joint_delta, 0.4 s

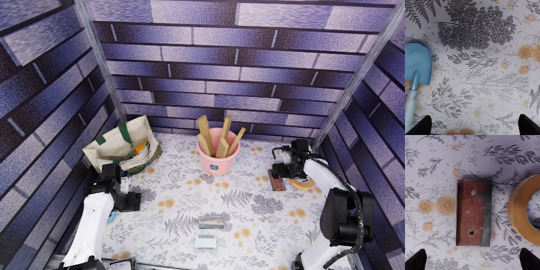R joints -6 98 74 -44 -3 -6, 393 -339 105, 37 0 -93, 1 -100 0, 92. L joints 11 68 56 -65 2 7, 226 345 134, 24 2 -97, 9 -100 0, 88. Camera -115 51 885, 70 -1 -71, -1 -100 1

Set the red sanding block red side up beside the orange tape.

R497471521463498498502 L500500500500500500501
